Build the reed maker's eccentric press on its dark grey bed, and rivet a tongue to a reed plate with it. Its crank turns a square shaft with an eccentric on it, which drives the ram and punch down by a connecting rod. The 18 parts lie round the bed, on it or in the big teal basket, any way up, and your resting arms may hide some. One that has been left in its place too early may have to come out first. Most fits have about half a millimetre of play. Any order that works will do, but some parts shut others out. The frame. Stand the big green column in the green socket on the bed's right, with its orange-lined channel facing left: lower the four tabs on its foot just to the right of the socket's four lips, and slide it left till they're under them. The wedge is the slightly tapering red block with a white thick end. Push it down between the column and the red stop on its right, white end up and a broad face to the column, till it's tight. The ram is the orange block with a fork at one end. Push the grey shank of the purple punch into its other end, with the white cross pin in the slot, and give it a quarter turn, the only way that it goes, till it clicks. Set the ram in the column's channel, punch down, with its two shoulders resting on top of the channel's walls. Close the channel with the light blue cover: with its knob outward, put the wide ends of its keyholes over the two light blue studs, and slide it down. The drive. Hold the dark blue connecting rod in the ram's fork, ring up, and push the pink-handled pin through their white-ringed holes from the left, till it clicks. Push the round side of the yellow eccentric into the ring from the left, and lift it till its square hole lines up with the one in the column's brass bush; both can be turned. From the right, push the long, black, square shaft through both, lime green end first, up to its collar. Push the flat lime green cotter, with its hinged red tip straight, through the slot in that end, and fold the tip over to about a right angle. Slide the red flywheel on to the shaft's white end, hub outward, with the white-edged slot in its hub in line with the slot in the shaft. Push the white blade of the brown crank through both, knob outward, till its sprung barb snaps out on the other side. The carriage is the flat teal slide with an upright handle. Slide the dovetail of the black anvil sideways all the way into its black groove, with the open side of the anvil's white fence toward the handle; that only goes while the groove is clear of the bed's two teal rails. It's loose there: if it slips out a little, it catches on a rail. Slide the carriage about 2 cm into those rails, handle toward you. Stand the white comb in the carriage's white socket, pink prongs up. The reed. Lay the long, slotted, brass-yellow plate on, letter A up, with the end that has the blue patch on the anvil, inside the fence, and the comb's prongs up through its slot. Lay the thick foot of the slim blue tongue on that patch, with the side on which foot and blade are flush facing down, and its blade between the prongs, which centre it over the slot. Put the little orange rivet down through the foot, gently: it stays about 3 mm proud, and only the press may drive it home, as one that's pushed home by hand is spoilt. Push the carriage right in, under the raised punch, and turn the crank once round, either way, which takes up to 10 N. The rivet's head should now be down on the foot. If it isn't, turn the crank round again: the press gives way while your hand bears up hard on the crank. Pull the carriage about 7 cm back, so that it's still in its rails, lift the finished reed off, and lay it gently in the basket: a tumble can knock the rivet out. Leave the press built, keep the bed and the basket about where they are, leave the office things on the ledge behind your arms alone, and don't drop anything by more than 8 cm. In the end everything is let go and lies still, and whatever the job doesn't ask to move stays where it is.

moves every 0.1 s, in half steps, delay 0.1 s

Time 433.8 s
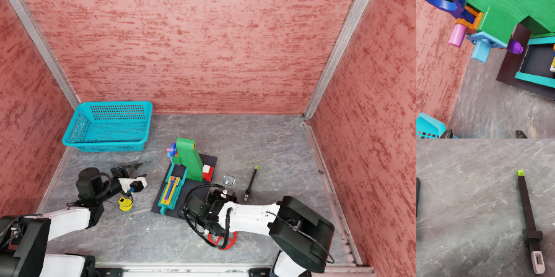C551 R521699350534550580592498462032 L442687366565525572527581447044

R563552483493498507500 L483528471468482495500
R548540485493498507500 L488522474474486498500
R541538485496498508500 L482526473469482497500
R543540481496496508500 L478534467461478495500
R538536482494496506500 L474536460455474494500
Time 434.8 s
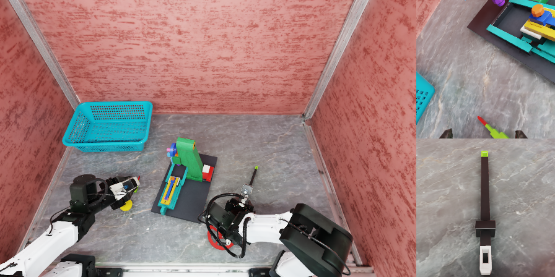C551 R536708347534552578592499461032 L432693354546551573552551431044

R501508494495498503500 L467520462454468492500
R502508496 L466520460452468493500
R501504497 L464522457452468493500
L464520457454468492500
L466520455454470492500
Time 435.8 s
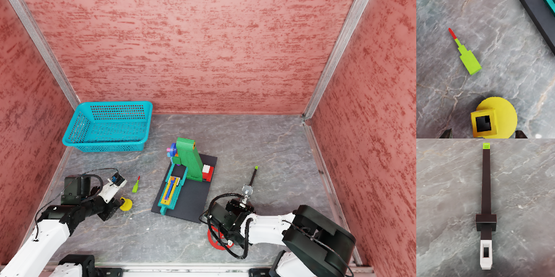C551 R536709346533554578592500462032 L421698342529579554579512440044

L484504479479488497500
L487504480479490497500
L490502481482490498500
L490502481482490498500
L490502481482490498500
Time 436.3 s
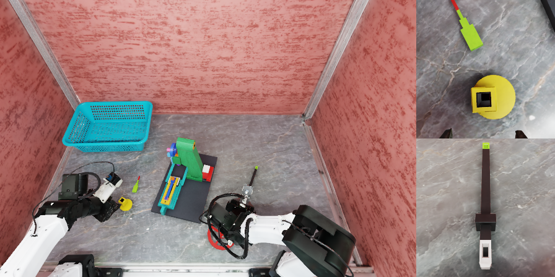C551 R536709346533554577592499462032 L418700339526584547584504446044

L491500487484494498500
L496498491490498499500
L500496493
L501496494
L501496494
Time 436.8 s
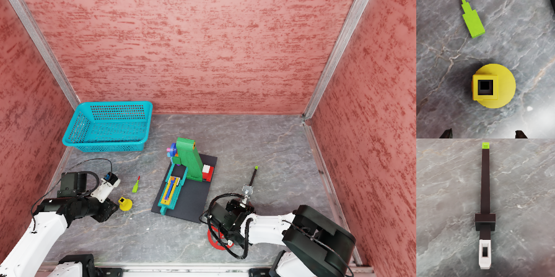C551 R536709346533554577592499462032 L417700338525586543586500450044

L501494497
L501496497
hold
hold
hold
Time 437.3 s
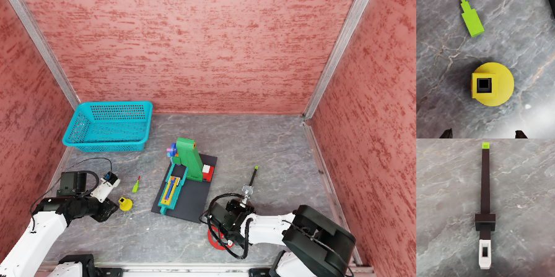C551 R536709346533554577592499462032 L417699337526587542586499449044

hold
hold
hold
R503504512 L506508508
R507510522 L510518515
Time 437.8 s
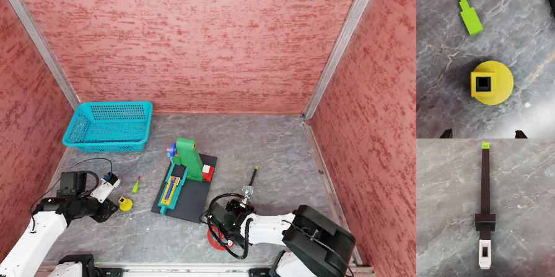C551 R536709346533554577592499462032 L417700337526587542586499449044

R510516529503500501500 L513526523
R509522532 L514530524504500499500
R504526531 L512534521
R499524532499494503500 L511538517
R494522530499492503500 L510536515
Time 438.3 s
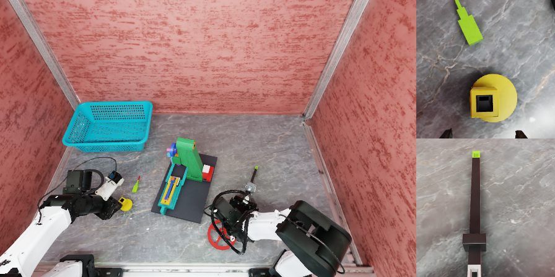C551 R540712351536552577591498459032 L419704341526587542585499448044

R494522528498492504500 L509534513
R492520524499494506500 L508530512
R493518522499494506500 L506528508
R493518519498494504500 L506528506
R494518516498494504500 L505526504
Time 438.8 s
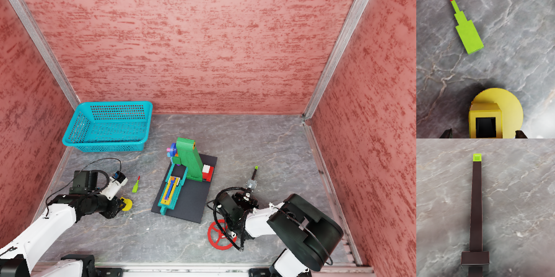C551 R541714355536552578591499459032 L420708344526587543585500448044

R493518514498494504500 L506524501
R493518512498494504500 L504522499
R493516507498496504484 L503520498499498498484
R492512506498496504484 L502518496497498499484
R491510504498496504492 L503516493497498499491
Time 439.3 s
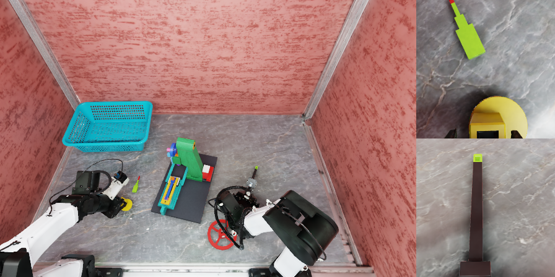C551 R542715356535552578591498460017 L421710345526586543585500448029

R491510504498496504500 L503514493
R491510504498496504500 L503512493
R492510503 L503512493
R495506503498498504484 L503512493498498501472
R497502502499498503484 L501508494498498501472
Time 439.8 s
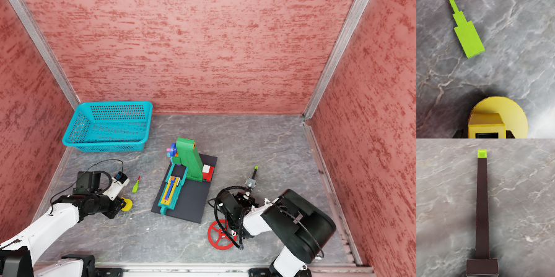C551 R541716357534553578592499461010 L421711344526587543586499448022

R498500501498500501492 L501504497500498500480
R500502500498498501491 L498504497500498500480
R499502498500500500491 L498504497498500501480
L499504496
L499504496
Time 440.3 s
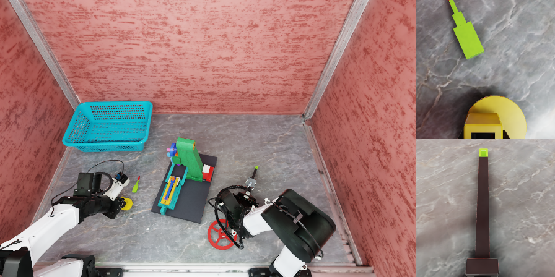C551 R541716357533553578592500461010 L421711345526586544586500449022

L499504496
L499504496
L499504496
L499504496
L499504496
L498504497
L498504497
L498504497
L499504496
L499504496
L499504496
R501492494498500497491 L496484493
R501484490 L494462492497498499490
R493458486496494498491 L507434496499494488490
